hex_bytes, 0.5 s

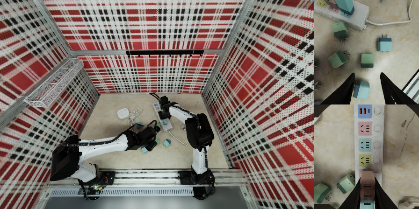R 50 728 472, -12 93 34, 94 0 34, 26. L -36 715 256, 37 88 31, 68 -3 -73, 58. Camera 796, 0 77 64, 100 1 0

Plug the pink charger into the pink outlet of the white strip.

71280C8BE7FE7327F4FFF7CD818A2181676E86064B
